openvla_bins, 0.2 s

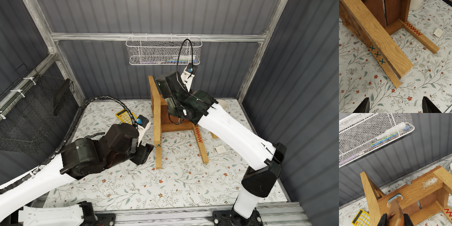R 39 -101 638, 10 -46 88, 91 40 11, 18. L -92 116 594, 40 -2 91, 84 41 -36, 58. Camera 805, 2 -68 -73

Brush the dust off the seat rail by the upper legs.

122 129 128 128 121 121 0 128 128 128 128 128 128 158
